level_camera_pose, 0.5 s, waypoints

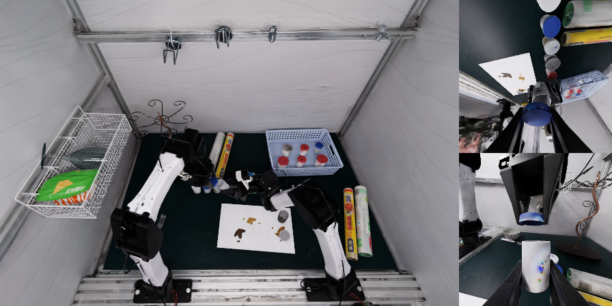R -29 761 425, -99 -11 -7, -7 -6 100, 33. L -73 698 413, 44 90 6, 22 -18 96, 39. Camera 905, -1 78 62, 100 1 0
R493690356401489493493494600033 L482675353544590506522482596039

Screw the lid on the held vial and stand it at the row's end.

R493690356401489493494494600021 L486676355546588509519481596034
